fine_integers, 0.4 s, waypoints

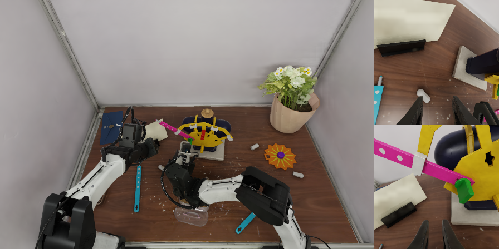R 362 90 125, 97 7 -23, 1 -97 -26, 19. L 372 202 140, 59 -28 -75, 17 -87 46, 40. Camera -126 46 885, 65 1 -76, 0 -100 -2
36175,9022,12468,-23023,2269,-17978,1859,37206,20181,14046,25799,4334,8027,3952

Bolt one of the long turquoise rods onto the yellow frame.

32754,8891,9020,-27025,573,-11623,1906,31905,24557,11685,30297,1767,176,3968
